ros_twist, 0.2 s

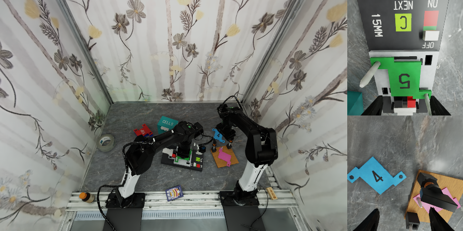R 349 -291 102, 1 -19 -98, -89 -45 7, 67. L 236 -17 105, -2 -1 -100, -98 22 1, 65. Camera -130 52 908, 63 -1 -78, -2 -100 0

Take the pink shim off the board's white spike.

right_twist: {linear: {x: -0.108, y: -0.018, z: 0.034}, angular: {x: 0.27, y: 0.04, z: -0.67}}
right_gripper: {position: 0.068}
left_twist: {linear: {x: -0.002, y: -0.001, z: 0.005}, angular: {x: -0.01, y: -0.01, z: 0.00}}
left_gripper: {position: 0.064}
